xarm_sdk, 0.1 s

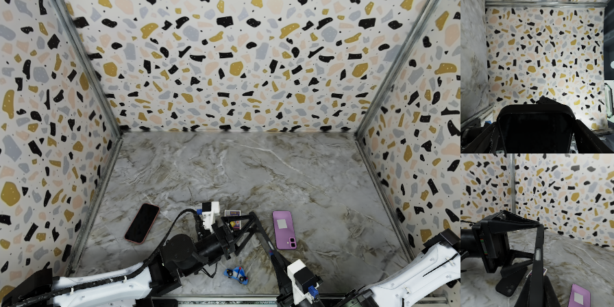R 60 -55 288, 88 47 0, 47 -88 9, 11. L 149 3 271, 47 -88 10, -4 9 100, 74. Camera -138 62 889, 65 -1 -76, 0 -100 1
right.set_servo_cartesian([59.6, -55.4, 288.4, 91.3, -85.1, 116.8])
right.set_gripper_position(98)
left.set_servo_cartesian([148.9, 2.9, 270.8, 84.3, 0.3, 28.3])
left.set_gripper_position(676)

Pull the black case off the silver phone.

right.set_servo_cartesian([60.5, -57.2, 289.4, 90.9, -85.2, 116.7])
right.set_gripper_position(220)
left.set_servo_cartesian([149.5, 3.0, 271.2, 84.3, -0.2, 28.4])
left.set_gripper_position(548)
